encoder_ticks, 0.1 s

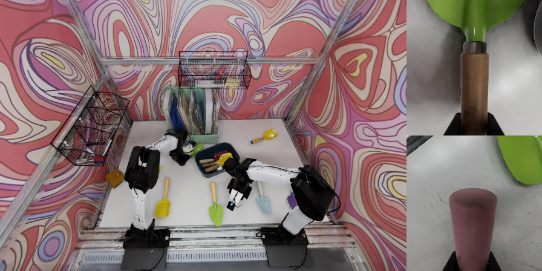R joints 43 95 56 -55 -9 -106, 169 -111 39, -16 7 -98, 53 85 -2, 21. L joints -18 117 83 -51 3 23, 376 172 33, 7 -7 -99, -65 -76 1, 21. Camera -127 55 880, 64 -1 -77, -2 -100 0
2541,3131,2684,1424,1946,844,21,1838,3381,2997,1468,2082,2304,21

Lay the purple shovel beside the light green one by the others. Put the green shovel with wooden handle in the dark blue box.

2445,3067,2756,1319,1967,1035,0,1839,3304,3114,1282,2088,2349,0
